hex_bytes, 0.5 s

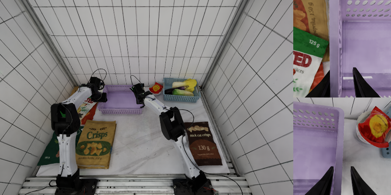R -23 738 608, 5 78 63, 100 -9 2, 42. L -348 741 603, 1 93 38, 100 0 -2, 41. Camera 801, 0 76 65, 100 0 0

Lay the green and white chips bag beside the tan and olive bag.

8CA85A62B7C58C47E48D486A7E45628048F37F28D2
